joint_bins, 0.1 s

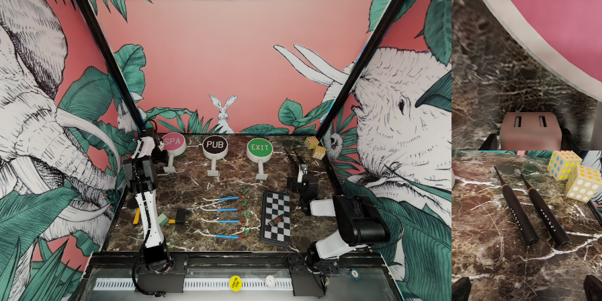R joints 2 90 22 40 13 -4, 376 -336 70, 85 -22 -47, -16 -97 18, 97. L joints 15 143 122 -61 2 10, 504 424 22, 15 1 -99, 7 -100 0, 52. Camera -118 60 892, 64 -1 -77, 0 -100 1

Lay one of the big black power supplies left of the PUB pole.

128 128 128 128 128 128 255 128 128 137 120 128 128 135
